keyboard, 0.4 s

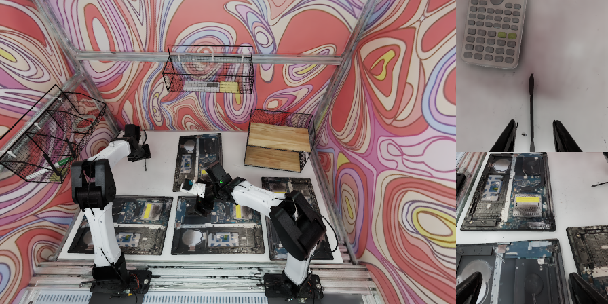R -139 734 352, -79 61 1, 2 2 100, 93. L -432 797 631, -14 88 45, 95 0 30, 35. Camera 846, 0 77 64, 100 -1 0

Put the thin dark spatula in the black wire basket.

L> f1 w1
